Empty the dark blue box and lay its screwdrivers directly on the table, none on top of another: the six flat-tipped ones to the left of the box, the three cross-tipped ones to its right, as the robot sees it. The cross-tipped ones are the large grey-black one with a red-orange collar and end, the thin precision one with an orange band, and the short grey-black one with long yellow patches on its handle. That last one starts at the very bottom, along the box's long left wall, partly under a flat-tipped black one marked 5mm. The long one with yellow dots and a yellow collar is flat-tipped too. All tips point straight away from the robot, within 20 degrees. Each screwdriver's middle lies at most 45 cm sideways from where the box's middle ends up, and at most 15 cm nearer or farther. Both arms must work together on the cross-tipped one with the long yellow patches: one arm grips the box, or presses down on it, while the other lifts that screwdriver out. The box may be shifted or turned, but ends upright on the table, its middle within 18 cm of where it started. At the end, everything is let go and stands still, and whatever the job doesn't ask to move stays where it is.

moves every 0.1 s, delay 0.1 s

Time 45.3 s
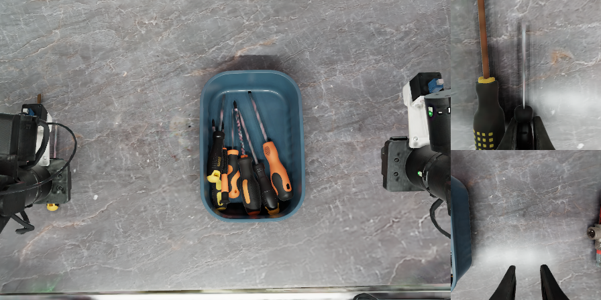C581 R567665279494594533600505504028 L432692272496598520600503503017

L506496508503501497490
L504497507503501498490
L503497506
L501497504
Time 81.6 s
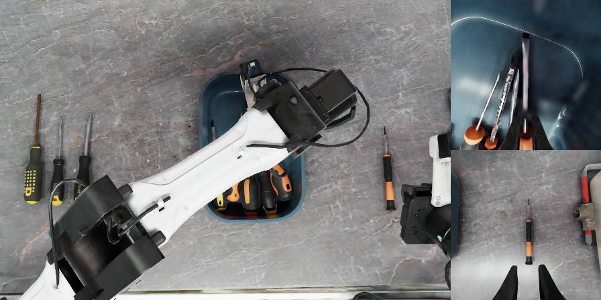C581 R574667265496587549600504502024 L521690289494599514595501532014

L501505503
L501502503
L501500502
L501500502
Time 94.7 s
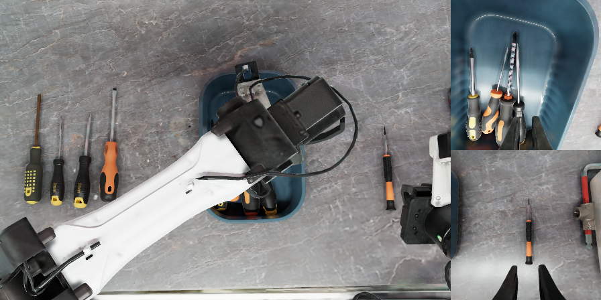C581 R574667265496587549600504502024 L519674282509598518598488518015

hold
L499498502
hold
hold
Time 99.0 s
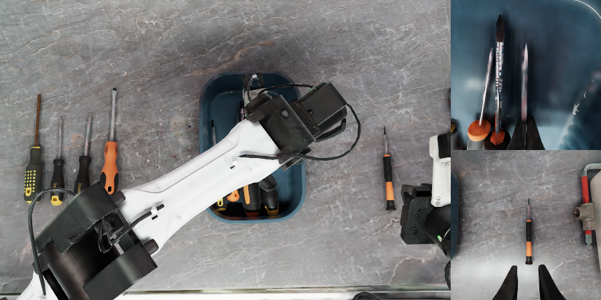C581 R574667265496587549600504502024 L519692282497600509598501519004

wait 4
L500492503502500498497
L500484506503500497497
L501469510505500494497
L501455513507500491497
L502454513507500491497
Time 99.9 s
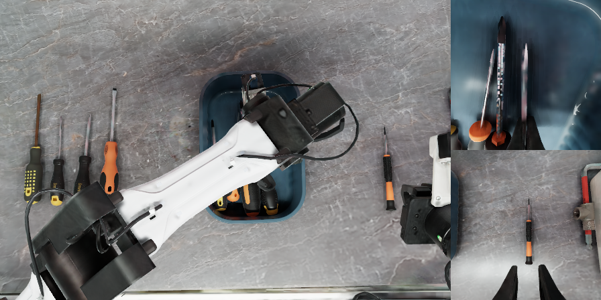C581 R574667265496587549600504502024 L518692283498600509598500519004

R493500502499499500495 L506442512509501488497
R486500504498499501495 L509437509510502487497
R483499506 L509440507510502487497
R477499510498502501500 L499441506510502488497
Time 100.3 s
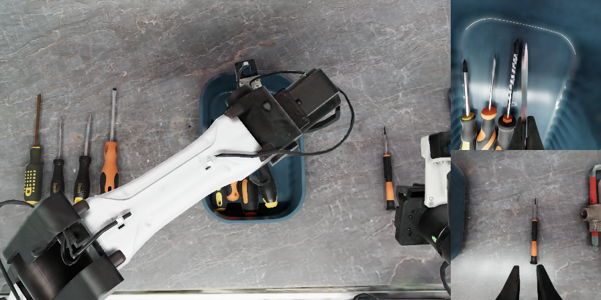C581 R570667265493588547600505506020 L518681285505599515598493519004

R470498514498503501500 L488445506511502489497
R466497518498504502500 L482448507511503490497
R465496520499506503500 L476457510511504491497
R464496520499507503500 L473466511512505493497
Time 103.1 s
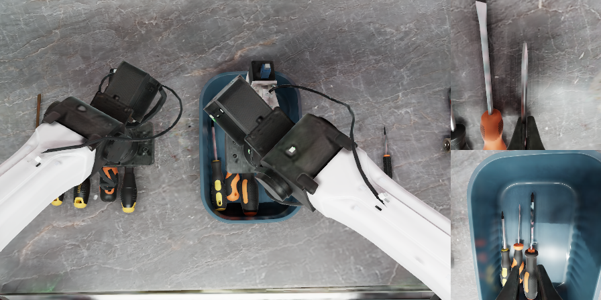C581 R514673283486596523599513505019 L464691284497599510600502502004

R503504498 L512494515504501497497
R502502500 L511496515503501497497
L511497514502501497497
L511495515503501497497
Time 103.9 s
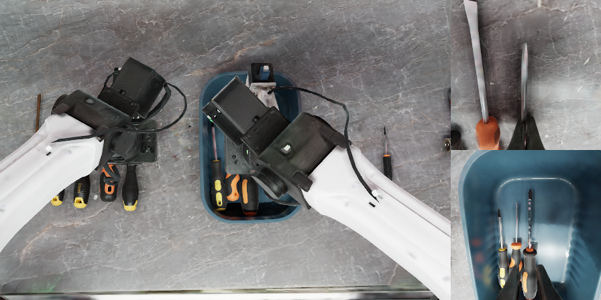C581 R514674282488597522599511504019 L464693284496600507600504502004

L511495514505500496497
L510495513504500496497
L508495510504500497497
L505495505
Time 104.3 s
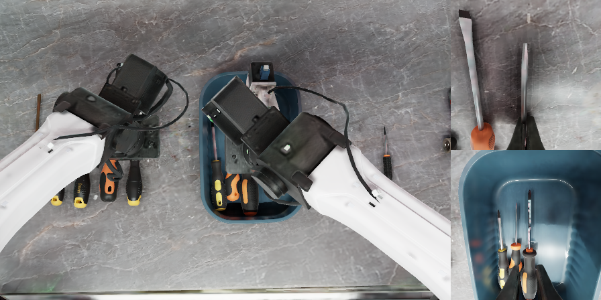C581 R514674282488597522599511504019 L466693287498600510600501502004

L501496501
L500496499
L500496498
L500497498
L499497498
L499497498
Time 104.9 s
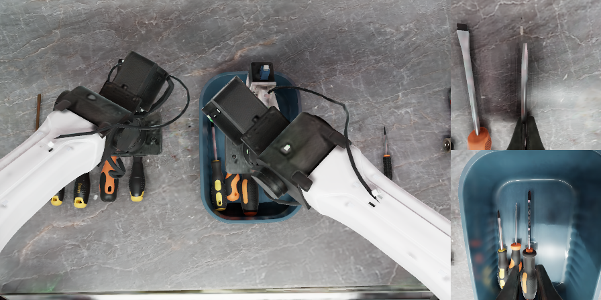C581 R514674282488597522599511504019 L467692288499599511600500502004

L499497499
L500497500
L500497501
L500497501
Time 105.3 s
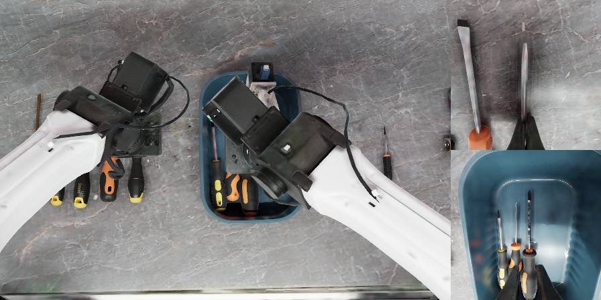C581 R514674282488597522599511504019 L467692288499599511600501502004

L500498501
hold
hold
hold
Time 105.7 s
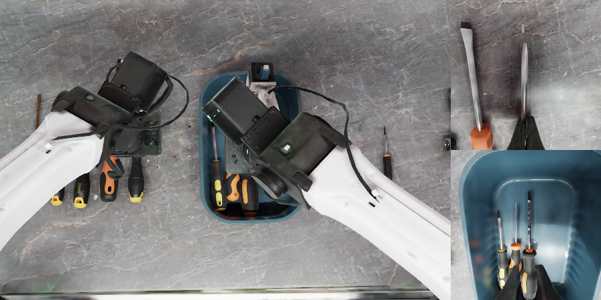C581 R514674282488597522599511504019 L467691288499599511600500502004

hold
R498508502498499499500 L500501500499500500521
R497516505497498497500 L500501500499500500521
R497529506494498494500 L500501500500500500516
R500537505492498492500
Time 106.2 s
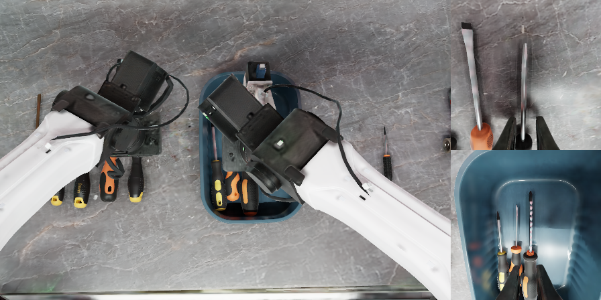C581 R514677283490597520600509504019 L467691288499599511600500502023

R501533504493498494500 L500493499501500499500
R503526502494499495500 L500484499503500498500
R502515501496499497500 L500469500506500496500
R501510503 L500459500509500495500
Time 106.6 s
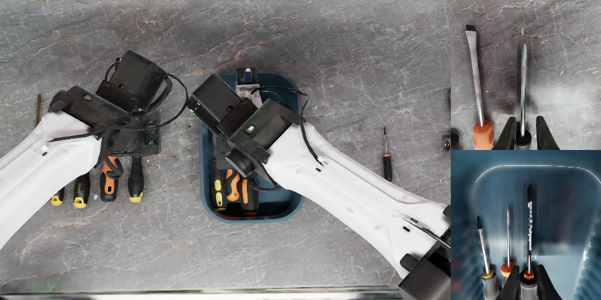C581 R513688284498599513600501505019 L467689288500599513600499502023

R502509502498500499500 L499459499508500495500
R503510501497500499500 L496462491507501496500
R503511502497500498500 L492465485506501497500
R503510502497500498500 L490467482506501497500
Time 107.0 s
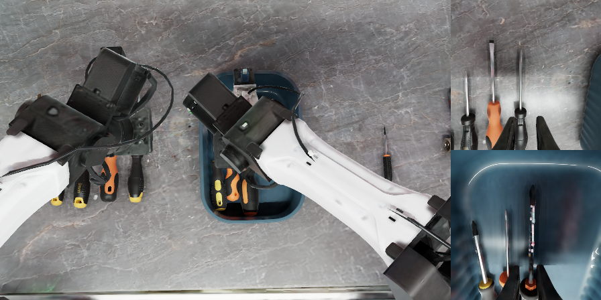C581 R513690284500599512600500505019 L467674288507597524600493502023

R503507501 L485480474504500498500
R504504500 L483495471
R504502499 L483505471
R504502499 L486507476498501501500
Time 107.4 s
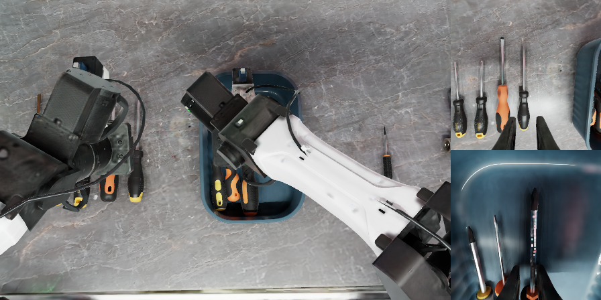C581 R512692285500599511600499505019 L463665282511594531599489501023

R504502500 L489505481
R504502499 L492505486
R503502499 L493505490
R502502498 L494506491
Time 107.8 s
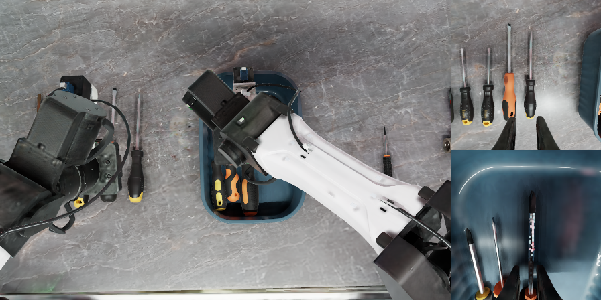C581 R513692285500599511600499505019 L461664276511594531599488501023

R501502498 L493507489
R501502499 L493506489
R501502499 L493506489
R501502499 L493506490
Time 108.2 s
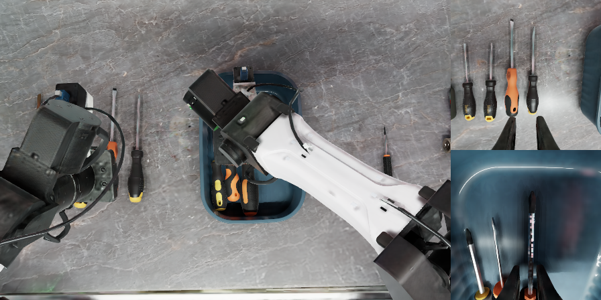C581 R513692285500599511600499505019 L459664274511594531599488501023

R501502499 L495507493
R501502499 L496507496
R501502499 L497507497
R501502499 L497507498
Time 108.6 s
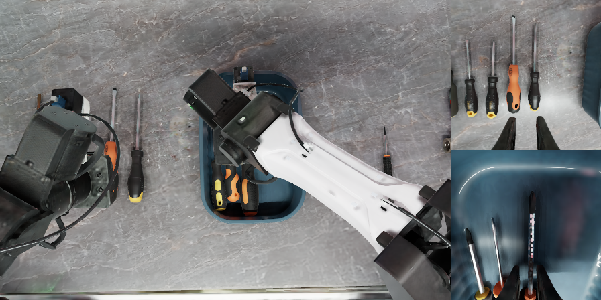C581 R513692285500599510600499505019 L458664272511594531599488501023

R501502499 L497507498
R501502499 L497507498
R501502499 L498506498
R501501499 L500503499
R501501499
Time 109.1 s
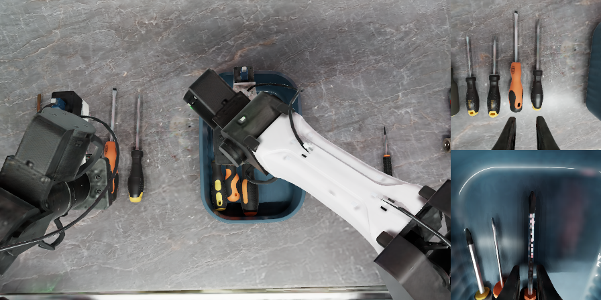C581 R513692285500599510600499505019 L457666271510595530599489501023

R501501499
R501501499
R501501499
R501501499
R501501499499500500481
R501501499499500500481
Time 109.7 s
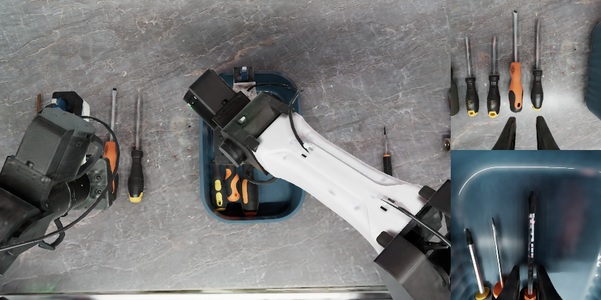C581 R513692285500599510600500505013 L458666271510595530599489500023

R502501499500500499494
R502501498
R502501498
R502501499
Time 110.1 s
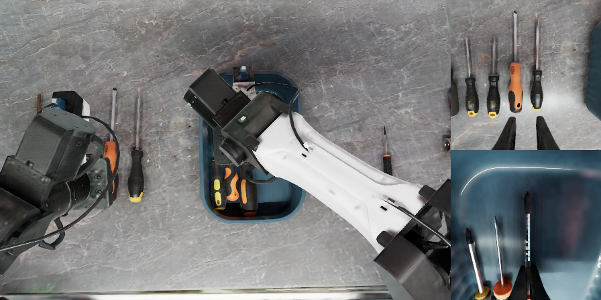C581 R513692285500599510600500506005 L458666271510595530599489500023

R502501499
R502501499
R502501499
R502501499
R502501499
R502501499
R502501499
R502501499
R502501499
R502501499
R502501499
R502501499
R501501499
R501493502501500501497
R501485505503500503497
R501470509506500506497
R500456512509500509497
R499457512509500509497
R492443514512499512497
R490436513514498514497
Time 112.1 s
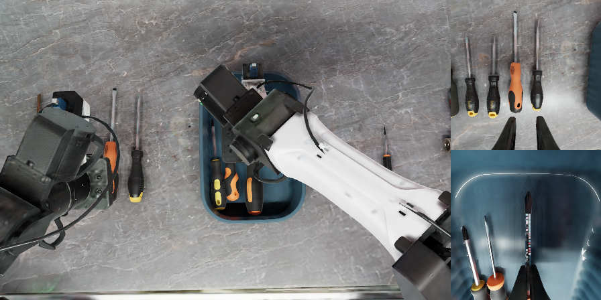C581 R515688286498599512600502504004 L458666271510595530599489500023

R490438511514498513497
R499436511515498513496 L507500501500500499507
R507437511516498513496 L515501501500500499507
R510442511515498512496 L517500502
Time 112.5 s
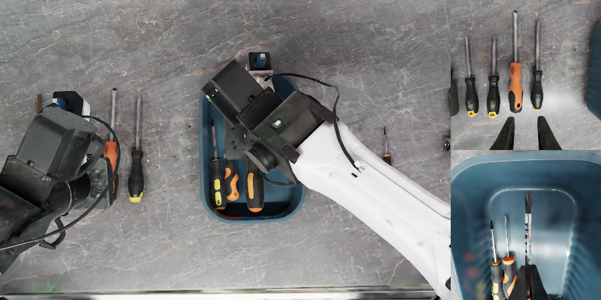C581 R516677287491598520600509504005 L458666271510595529599489500028

R518451513515498509496 L528498504500499498500
R524461514514498507496 L535495507501498498500
R532470512513498504496 L543493510502498497500
R535472513513498504496 L544494510502497497500
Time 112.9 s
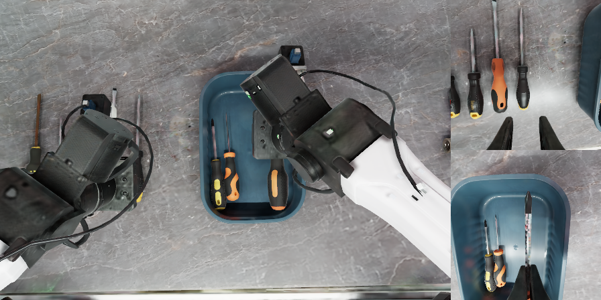C581 R526671287488596525599511503005 L467668270511596525599489498030

R533471515514498504496 L544494509501496497500
R532471516515497503496 L544494509501496497500
R519472516514496504496 L532494508502496497500
R519473516515496503496 L531494508502496498500
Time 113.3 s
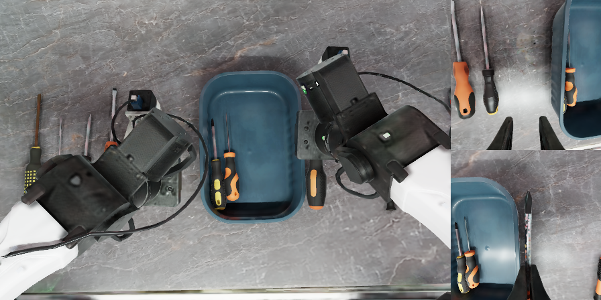C581 R540671288491596528600509500005 L482669271514596524599487497030

R523474517515496503496 L534495507501496498500
R531474516515497502496 L543495508500497498500
R522472517515497503496 L532497505500497499500
R517481516512496502496 L530499504500497499500
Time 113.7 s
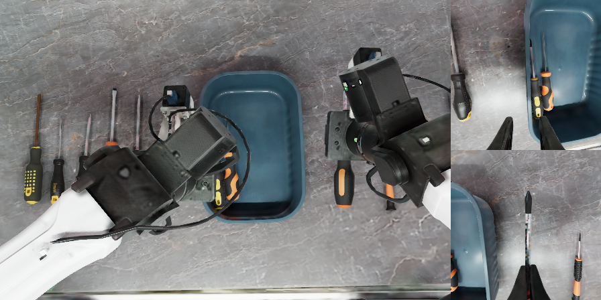C581 R552671289494595531600506499005 L494669273516596523599484497030

R517491516509495501496 L532501504499497500500
R521498515506496500496 L538502504
R514508515501496500496 L528507503498498502500
R502515515498495500496 L513510501498497503500
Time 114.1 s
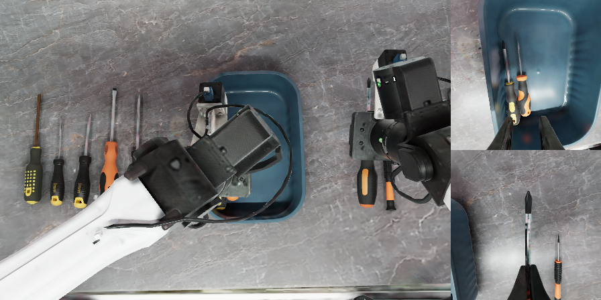C581 R561674289498596529600503498005 L505670274517596522599483498030

R494520515496495500496 L503511501497497504500
R491509515500495502496 L500508501498498504500
R490502517502496503496 L500503503499498503500
R490497520504496503496 L500499502
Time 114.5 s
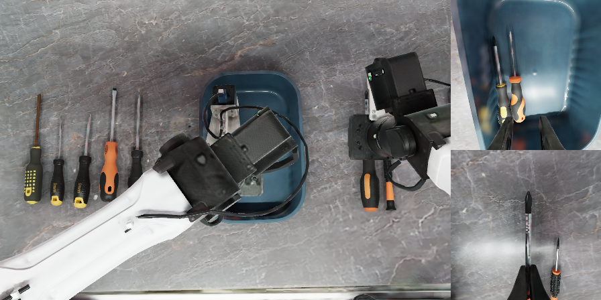C581 R563686287502599516600498500005 L507674274514597519599486499030

R490498520504497503496 L500497502
R490496520504497503496 L499497502
R489492521505497504496 L499498502
R489488522507497504496 L499498502
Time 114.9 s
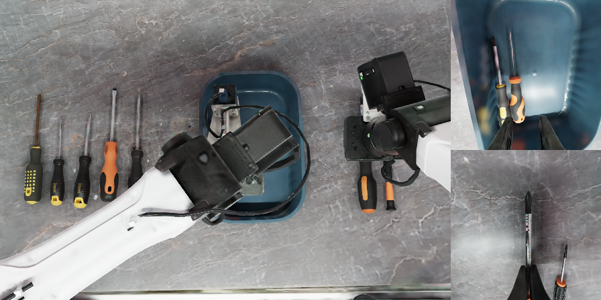C581 R563691287504599510600496500005 L508674274514597519599486500030

R489488522507497504496 L499498502
R490489520506498504496 L498499501
R490491520505498504496 L498500500
R490492520505498504496
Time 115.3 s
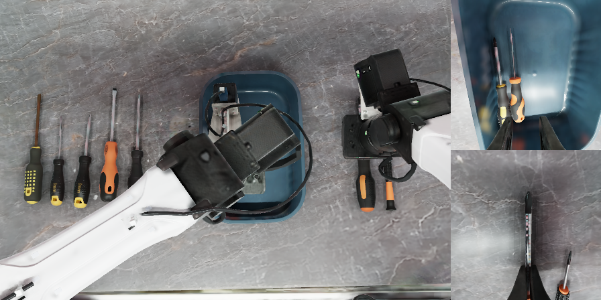C581 R563693287504600508600496501005 L508674274513597519599487501030

R490492519505498504496
R490492519506498504496
R490492519507498504496
R490492519507498504496
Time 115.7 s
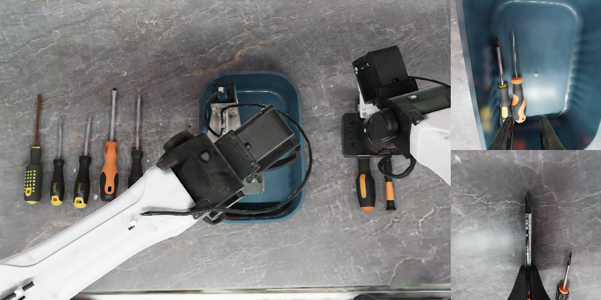C581 R563693287505600506600495501005 L507674274512597520599488501030

R490492519507498504496
R490492519507498505496
R491492518507498504496
R491492517507498504496
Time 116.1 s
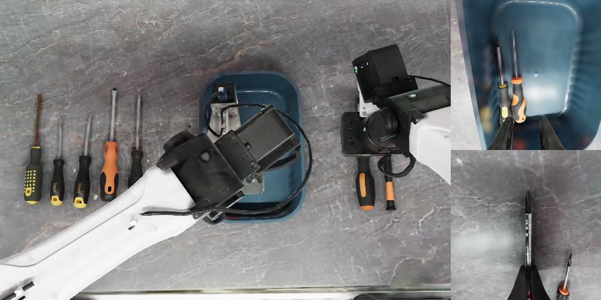C581 R563693288504600507600496501005 L507674274512597520599488501030

R492492515506498504496
R496493509504499502496
R499494503
R500496499
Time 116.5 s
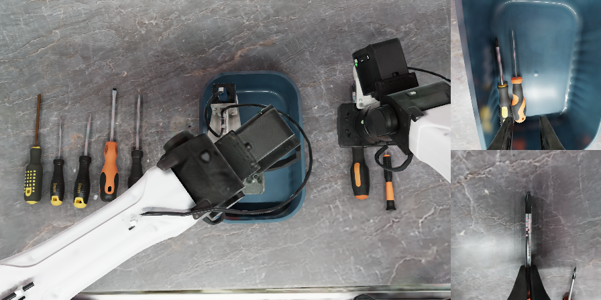C581 R560692293500599513600499502005 L507674274512597520599488501030

R501496497
R502497497
R502497497
R502497498
R501497498
R500497500
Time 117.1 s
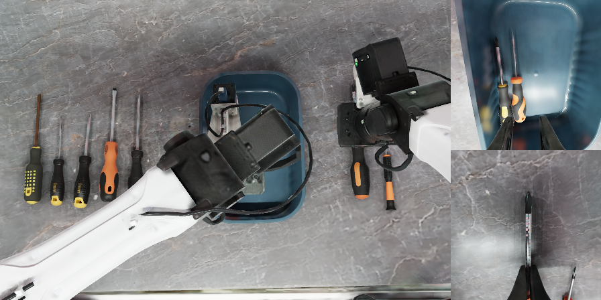C581 R560692292501599512600499502005 L507674274512597520599488501030

R500497501
R500497501
R500498501
hold
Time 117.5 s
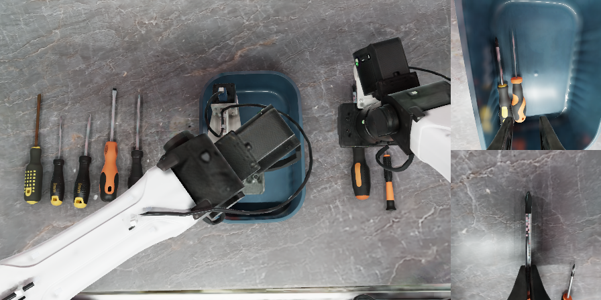C581 R561691292500599513600499502005 L507674274512597520599488501030

hold
hold
hold
R500501500500500500520 L500508501499499501500
R500501500500500500520 L500515502497498503500
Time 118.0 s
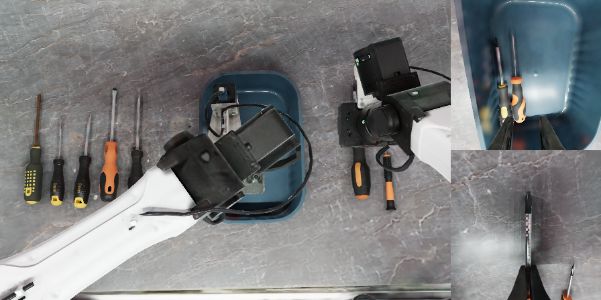C581 R560691292500599513600499502006 L507674274512597520599487501030

R500501500500500500516 L499527503495497506500
L499533503494496507500
R500493500502500501500 L498530503494495507500
R500486500503500501500 L498525503495495506500
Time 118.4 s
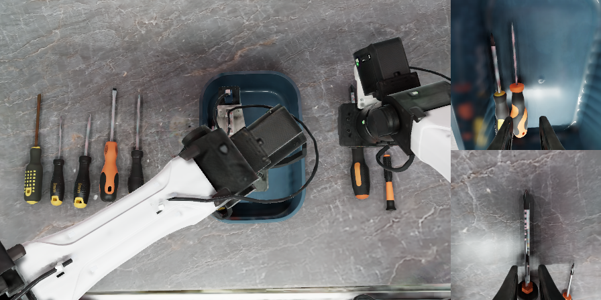C581 R561691292500599513600499502023 L508683275506599515600494503030

R500472500507500502500 L498513502497496503500
R500465499509500502500 L497505501498497501500
R500469498507500502500 L496500500
R501475497506500502500 L496499500
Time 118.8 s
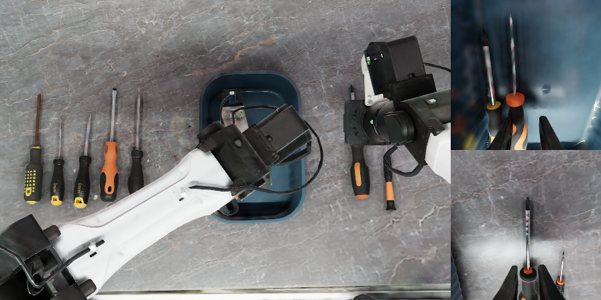C581 R560679293497597524600502502023 L509688275502599513600497505030

R501482496503500501500 L496499500
R501483497503500501500 L496499500
R500484499503500501500 L496499500
R500485501503500501500 L496499500
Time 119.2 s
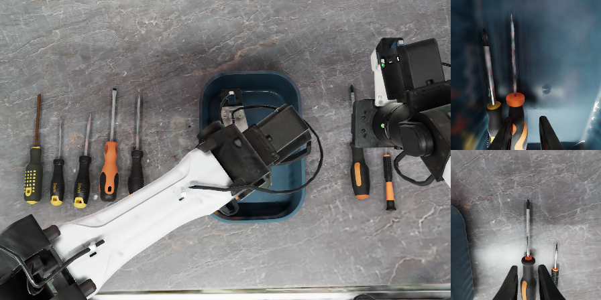C581 R560674292496596527600503502023 L509688275502599513600497506030

R499490501 L498499499
R499492501502500500500 L499499498
R500493501502500500500 L499499498
R500491502503500501500 L499499498
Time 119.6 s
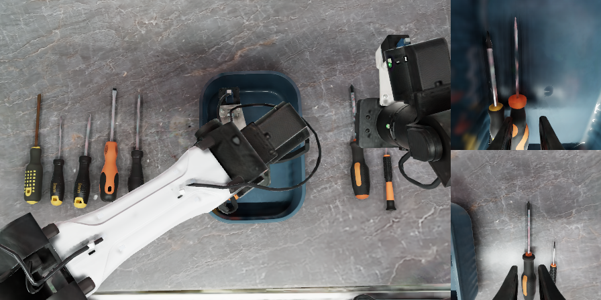C581 R560671292496596529600504502023 L508688276502599512600497507030

R500490502503500501500
R499489503503500501500
R499493503
R499496502
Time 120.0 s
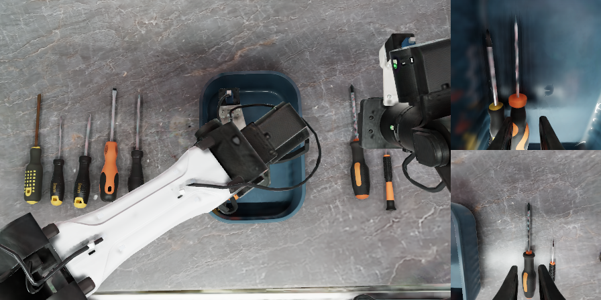C581 R560668292495595531600505502023 L508688275502599512600497507030

R499499502
hold
R500499502
R500499503
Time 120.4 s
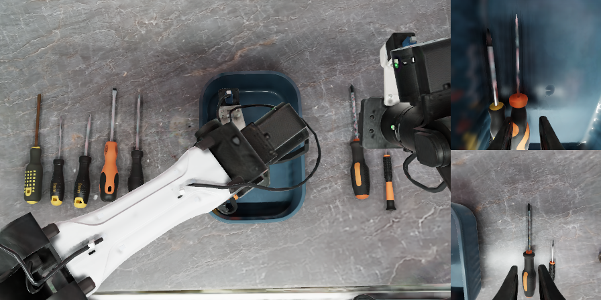C581 R561667292495595531600505502023 L508688275502599512600497507030

R499499502 L501498500
R499499502 L501498500
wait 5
L499500500
L498501501
L498501500
hold
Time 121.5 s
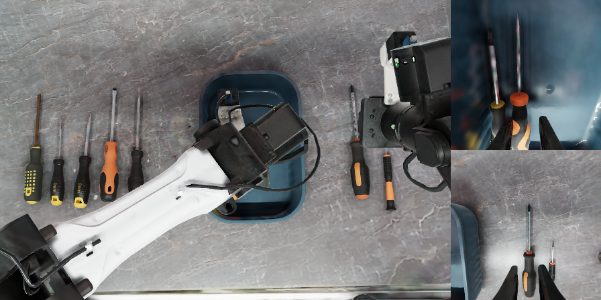C581 R560667293495595532600505502023 L508687275502599512600497507030

L499504501500501501500
L500507502499501502500
L500510502
L500513503499500503500
L500513503499500503500
L500516503498500503500
L500518504498501504500
L500517504498501503500
